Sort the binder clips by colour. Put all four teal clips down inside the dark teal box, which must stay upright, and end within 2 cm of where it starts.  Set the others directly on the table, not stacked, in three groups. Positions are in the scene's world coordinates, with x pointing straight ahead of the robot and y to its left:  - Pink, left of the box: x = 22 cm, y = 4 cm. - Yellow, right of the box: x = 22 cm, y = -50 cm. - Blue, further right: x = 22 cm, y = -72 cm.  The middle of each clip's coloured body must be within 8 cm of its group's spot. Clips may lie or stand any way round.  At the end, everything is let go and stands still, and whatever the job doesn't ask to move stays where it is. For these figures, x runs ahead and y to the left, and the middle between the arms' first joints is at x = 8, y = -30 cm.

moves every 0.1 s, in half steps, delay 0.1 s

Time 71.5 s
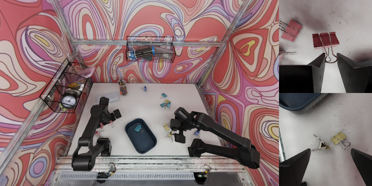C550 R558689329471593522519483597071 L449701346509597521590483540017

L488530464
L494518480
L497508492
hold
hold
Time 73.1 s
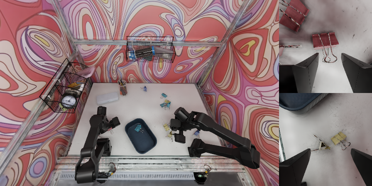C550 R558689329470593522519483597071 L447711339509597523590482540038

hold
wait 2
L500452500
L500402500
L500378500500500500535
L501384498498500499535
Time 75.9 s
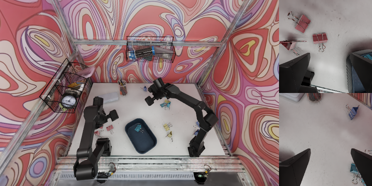C550 R524682395463582544576500564071 L447687340509597523590482539070

R481548641501532521500
R490550630501530521500
R496550613500526518500
R500546595502522514500
R502540576501518512500
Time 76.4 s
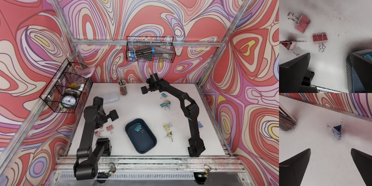C550 R520695427464576554590512542071 L447687340509597523590482539070

R506532554502514510500
R505518531501508507500
R502506514
hold
hold
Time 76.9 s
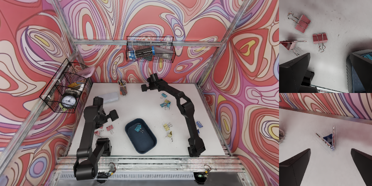C550 R521701437465573558592517535071 L447687340509597523590482539070

hold
hold
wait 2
R495508506501500498478
R490518513501502498478
R490516513500502500491
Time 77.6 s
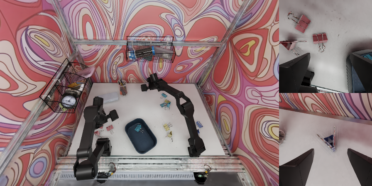C550 R520702438465573558592517535049 L447687340509597523590482539070

R490516513500500500510
R491518515
R490522517
R489520519
R489520519
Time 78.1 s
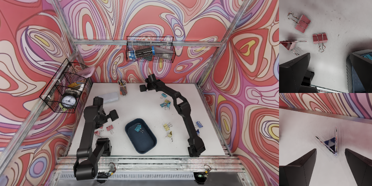C550 R518707441465573558592517534050 L447687340509597523590482539070

R492520518
R490522517
R490520517
R492514512
R496506505500500500460
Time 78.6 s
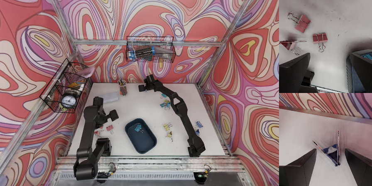C550 R515712446465573558592517534050 L447687340509597523590482539070

R501502503500500500460
R500500500500500500465
R500500500500500500476
R500500500500500500476
R502502501500500500476
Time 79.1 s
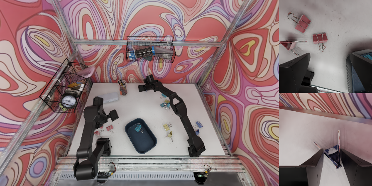C550 R515712446465573558592517534025 L447687340509597523590482539070

R499454479
R501410461
R498428471
R498472490
R500506500
hold
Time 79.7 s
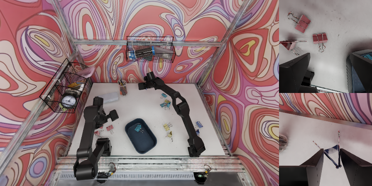C550 R515701441465573558592517535025 L447687340509597523590482539070

hold
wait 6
R506492492
R524470476498506499490
R541448451498512499490
R558434432497518501490
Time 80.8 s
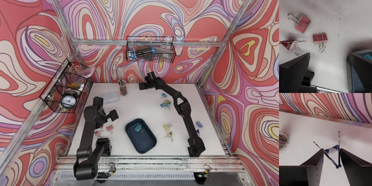C550 R518697438467574559593517532025 L447687340509597523590482539070

R561436425497518501490
R557454430498514499490
R537476449498508499490
R516490479
R503498495
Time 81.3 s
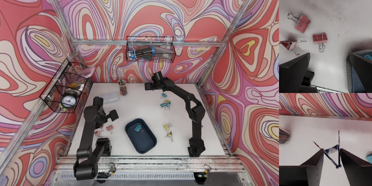C550 R530685424473574562596517521025 L447687340509597523590482539070

hold
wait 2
R509500500500502500490
R538494500500510500490
R572490496498518499490
R610484492500526500490
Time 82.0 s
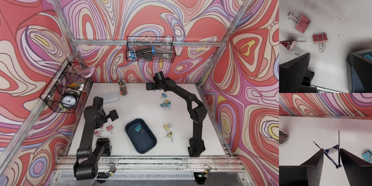C550 R535684423476574562597517517025 L447687340509597523590482539070

R640484479500534500490
R665486464497540501490
R679490447497546501490
R687494426498550499490
R687504406498554499490
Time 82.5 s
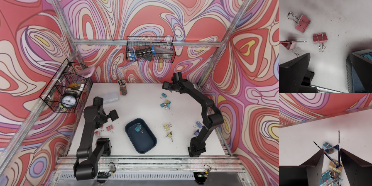C550 R574679415498575566597517484025 L447687340509597523590482539070

R679514385500556500490
R665528369500556500490
R648536357500558500490
R627546352500558500490
R604554352500554500490
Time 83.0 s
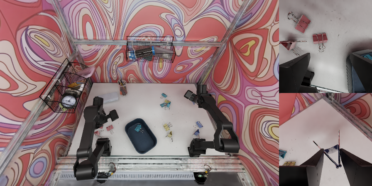C550 R616684384530575560578517440025 L447687340509597523590482539070

R584560358500552500490
R563562370500548500490
R548560383501544498490
R534558399501536498490
R522548420500530500490
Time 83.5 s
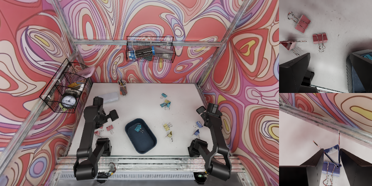C550 R634698351553574542546517413025 L447687340509597523590482539070

R513538444500522500490
R506520468500512500490
R501510487
hold
hold
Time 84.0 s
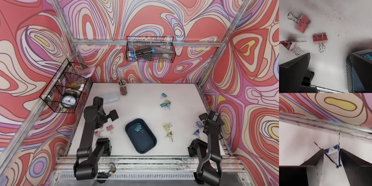C550 R637704341558574535534517408025 L447687340509597523590482539070

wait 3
R500512500
R500524500
R502530501
R502528501
R500526500
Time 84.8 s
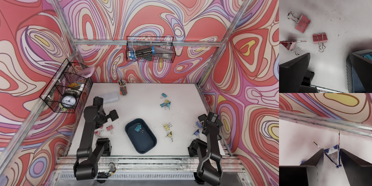C550 R637709341558574535534517408024 L447687340509597523590482539070

R500518500
R500512500
R500506500501500498522
R499502502501500498522
R500500500500500500520
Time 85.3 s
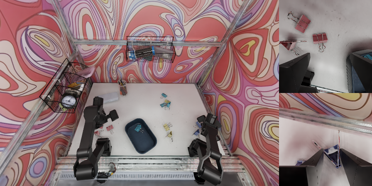C550 R637712341558573535534517408035 L447687340509597523590482539070

hold
hold
hold
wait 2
R499450502
R500400500
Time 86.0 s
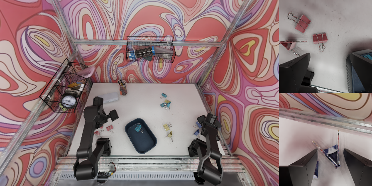C550 R637711341558573535534517408045 L447687340509597523590482539070

R490382522497492501531
R482390544494482504531
R471408568491472505519
R467422575490468507500
R461428579490468507500
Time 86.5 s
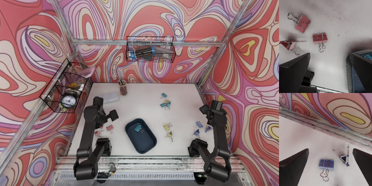C550 R633686351551577539546514412077 L447687340509597523590482539070

R460426576490470507500
R477456544494482504500
R493484514499494502500
hold
hold
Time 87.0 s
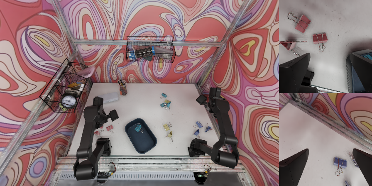C550 R627675362541581543560512421077 L447687340509597523590482539070

hold
R494502508500496500500
R479506535495488502500
R455514567491474505500
R431522596489464506500
R404536612484454506500
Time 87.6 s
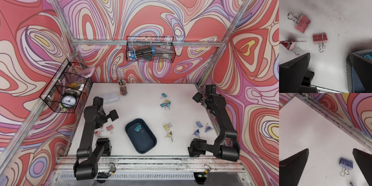C550 R620677372534583544569510428077 L447687340509597523590482539070

R378550615481448507500
R358562610481446507500
R345572595481448507500
R345576576482452505500
R361572552486458502500
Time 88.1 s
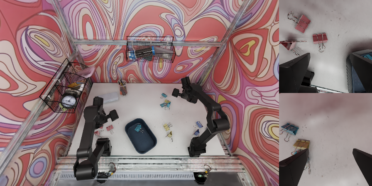C550 R587692397511591540593505463077 L447687340509597523590482539070

R389560530488468501500
R433540515493482501500
R473516505496492500500
R495502502
hold
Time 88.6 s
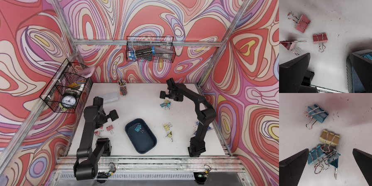C550 R568703403502594534598504482077 L447687340509597523590482539070

hold
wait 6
R503512504501496498500
R503522508502490496500
R502530510500486496500
R501522507500488496500
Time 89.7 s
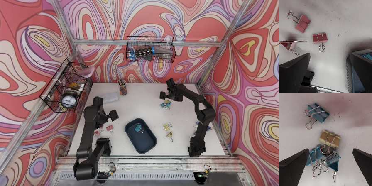C550 R568705404502594534599502486077 L447687340509597523590482539070

R501522507499494497500
R502524510
R502530510
R502530510
R499528511
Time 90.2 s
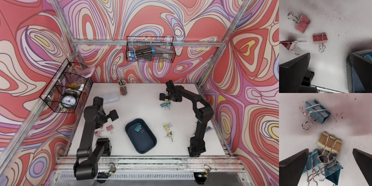C550 R569712406503594534599501490077 L447687340509597523590482539070

R499530511
R501528512
R501528512
R501520507
R499508502500500500460
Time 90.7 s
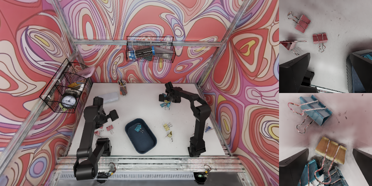C550 R569718409503594534599501490077 L447687340509597523590482539070

R500500500500500500460
R500500500500500500460
R502500501500500500460
R500500500500500500460
R499500502500500500460
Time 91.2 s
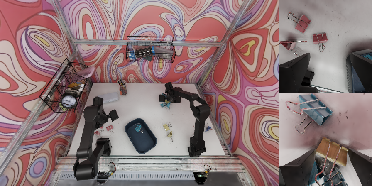C550 R569719409503594534599501490054 L447687340509597523590482539070

R515454511
R527408523
R522386519
R506394505
R498442499
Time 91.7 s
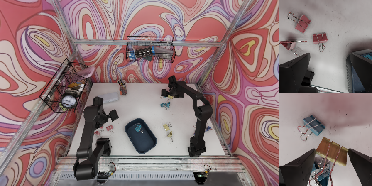C550 R572703412503594534599500490054 L447687340509597523590482539070

R500480500
R501504498
hold
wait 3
R500500496500498500490
R501500483498490499490
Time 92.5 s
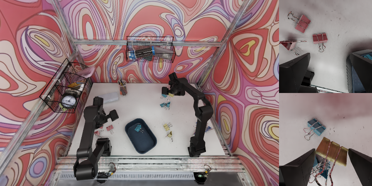C550 R572698412503594534600500490054 L447687340509597523590482539070

R506496463496482498490
R508494444496474498490
R510498427494468499490
R513502411495462497490
R513506400496456498490
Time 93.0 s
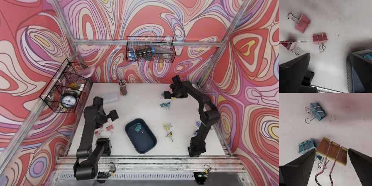C550 R574697399497595531600500510054 L447687340509597523590482539070

R513514391496452498490
R511520386496450498490
R508526383497450501490
R508534384499450502490
R504540387501452503490
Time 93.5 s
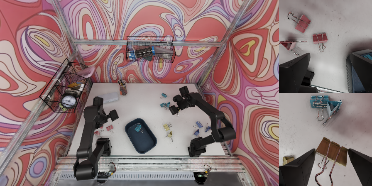C550 R577700371485596524587501550054 L447687340509597523590482539070

R503544395503456504490
R501544408503460504490
R500544420504464502490
R499538436504470502490
R500530453504478502490
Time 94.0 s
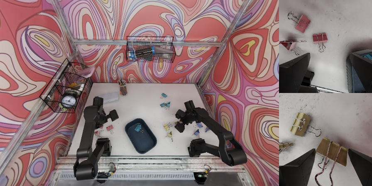C550 R578711348475595519564502577054 L447687340509597523590482539070

R499518473502488501490
R499508488
hold
hold
hold
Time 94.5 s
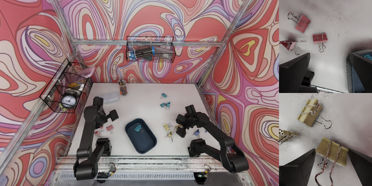C550 R578714343473594518558501581054 L447687340509597523590482539071

hold
R500512500
R500524500
R500530500500498500490
R500522500
R501510498499500502520
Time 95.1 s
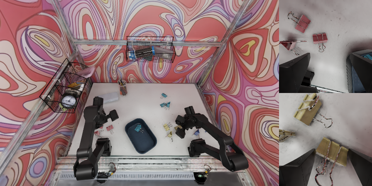C550 R578718343472594519558501582054 L447687340509597523590482539071

R501502498499500502520
R500502500500500500519
hold
hold
hold
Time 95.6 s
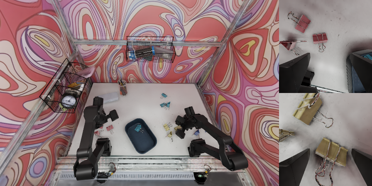C550 R578719343472594519557501582073 L447687340509597523590482539071

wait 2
R500450500
R501400498
R495384524501502503479
R492392551505504504479
R488406578508506506491
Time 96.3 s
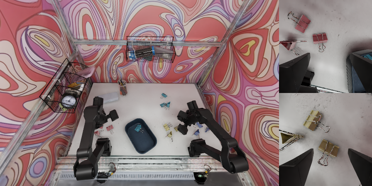C550 R577701346471594519558501582052 L447687340509597523590482539071

R489418590507506508508
R493454558504504506500
R498486519
hold
hold
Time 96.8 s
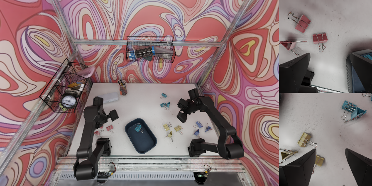C550 R575688359468592524561501579051 L447687340509597523590482539071

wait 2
R499500511
R497504536499500497500
R493510572497502496500
R491522600498504495500
R490534617498504495500
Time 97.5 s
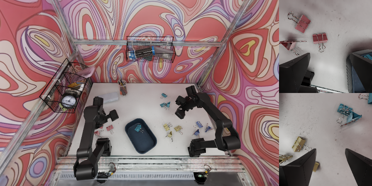C550 R574690369470593523561501579051 L447687340509597523590482539071

R489546618498504495500
R490554608497504496500
R491550586499504497500
R494534555
R497514521
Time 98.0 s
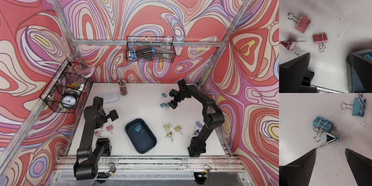C550 R572702393474594522564500577051 L447687340509597523590482539071

R498504504
hold
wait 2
R496512503
R495522506
R494528508
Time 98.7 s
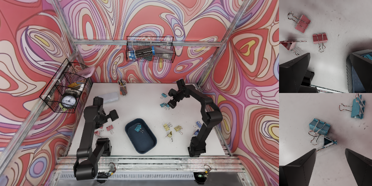C550 R571704395474594522564500577051 L447687340509597523590482539071

R494528508
R493530506498502499500
R493530506
R492528507
R493524506
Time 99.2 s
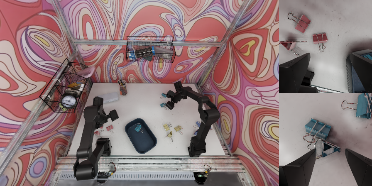C550 R569711397474594521564500576051 L447687340509597523590482539071

R496512505500502500460
R501504503500502500460
R502500501500500500463
R502500501500500500474
R500500500500500500474
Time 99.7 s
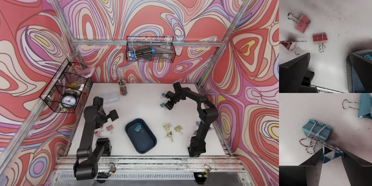C550 R568714398474594522565500576026 L447687340509597523590482539071

R500500500500500500474
R498464466
R501428432
R476402447500492500490
R456398475500486500490
R433404488502478501490
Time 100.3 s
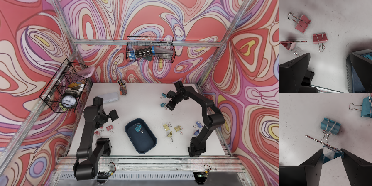C550 R566700389474594520563500578026 L447687340509597523590482539071

R422418483500474500490
R450456488500482500490
R485488495
R504504502
hold
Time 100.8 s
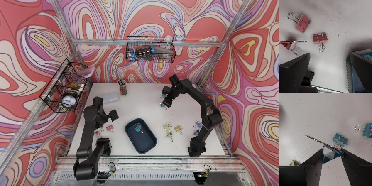C550 R554687387471594517552500585026 L447687340509597523590482539071

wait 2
R488500497500498500490
R461502489500488500490
R423508475498474499490
R390510457500462500490
R364512437500454500490
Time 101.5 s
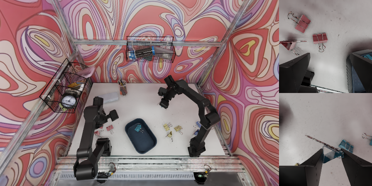C550 R544687384470594514541500591026 L447687340509597523590482539071

R352516415500448500490
R347518393500444500490
R356520378500442500490
R369520368500444500490
R389516369500450500490
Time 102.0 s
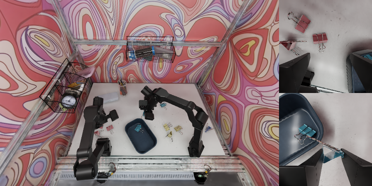C550 R508692358467594498495500600026 L447687340509597523590482539071

R414514381500458500490
R441512404499468502490
R466508440499480502490
R487502476500492500490
hold
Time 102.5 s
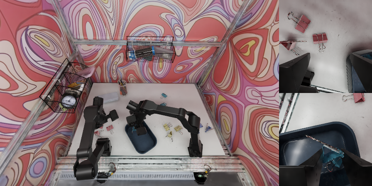C550 R491695334468594488467500594026 L447687340509597523590482539071

hold
hold
hold
R500514500
R502524501
R500532500
